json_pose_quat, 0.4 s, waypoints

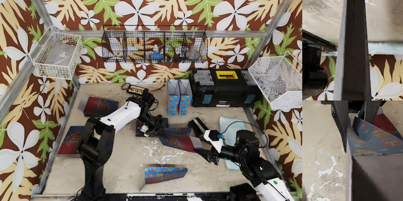R 188 -139 204, 45 80 -38, 87 -49 1, 55. L 268 -11 141, -36 -73 -58, 92 -38 -9, 23. Camera -107 68 878, 62 -1 -78, -1 -100 0
{"right": {"position": [0.188, -0.139, 0.204], "rotation": [0.279, -0.717, -0.422, -0.480], "gripper": 0.055}, "left": {"position": [0.268, -0.011, 0.141], "rotation": [0.220, 0.729, 0.509, -0.401], "gripper": 0.023}}

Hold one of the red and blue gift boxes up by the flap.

{"right": {"position": [0.162, -0.189, 0.225], "rotation": [0.276, -0.724, -0.417, -0.474]}, "left": {"gripper": 0.020}}
